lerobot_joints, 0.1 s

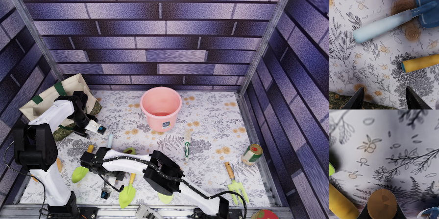R joints 73 140 121 -71 14 -92, 178 134 17, 23 -8 -97, 28 96 -2, 22. L joints 1 108 86 -66 6 113, 360 297 85, 4 -9 -100, -93 37 -7, 60. Camera -142 -85 881, 64 1 -77, 1 -100 0
{"right_j1.pos": 73.0, "right_j2.pos": 140.3, "right_j3.pos": 121.2, "right_j4.pos": -71.3, "right_j5.pos": 13.8, "right_j6.pos": -91.6, "right_grip.pos": 24, "left_j1.pos": 0.7, "left_j2.pos": 108.1, "left_j3.pos": 85.7, "left_j4.pos": -65.9, "left_j5.pos": 5.9, "left_j6.pos": 112.9, "left_grip.pos": 64}

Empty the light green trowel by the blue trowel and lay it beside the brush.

{"right_j1.pos": 73.0, "right_j2.pos": 139.6, "right_j3.pos": 123.6, "right_j4.pos": -75.2, "right_j5.pos": 14.1, "right_j6.pos": -91.6, "right_grip.pos": 0, "left_j1.pos": 0.7, "left_j2.pos": 108.1, "left_j3.pos": 85.7, "left_j4.pos": -65.9, "left_j5.pos": 5.9, "left_j6.pos": 112.9, "left_grip.pos": 64}
